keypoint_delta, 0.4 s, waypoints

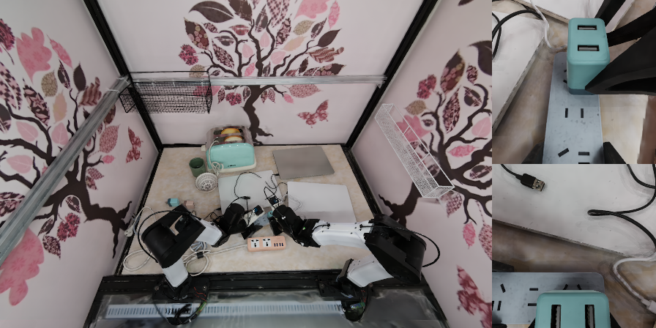R 118 825 382, -31 72 62, 89 -1 46, 41. L 46 848 368, 72 59 38, 46 1 -89, 43. Camera 877, 0 77 64, 100 1 0

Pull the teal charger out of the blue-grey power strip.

R522458504535487531462488492 L491514492469517529508519452
